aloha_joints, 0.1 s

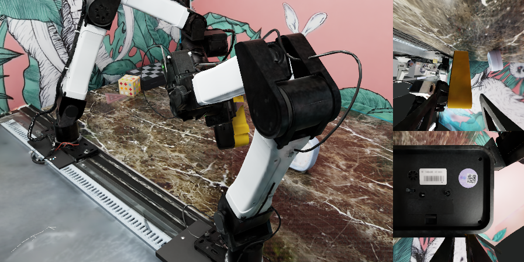R joints 71 70 38 -9 65 -82, 236 -93 189, 96 -2 -29, 26 50 83, 16. L joints -23 114 87 -65 62 -96, 273 18 152, -39 -80 -46, 92 -38 -12, 71. Camera -406 -567 579, 62 59 -51, 69 -73 0
[-0.404, 1.993, 1.525, -1.131, 1.083, -1.677, 0.76, 1.233, 1.220, 0.663, -0.160, 1.140, -1.430, 0.17]

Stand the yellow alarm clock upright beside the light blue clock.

[-0.437, 1.941, 1.479, -0.989, 1.097, -1.785, 0.77, 1.233, 1.220, 0.663, -0.160, 1.140, -1.430, 0.00]
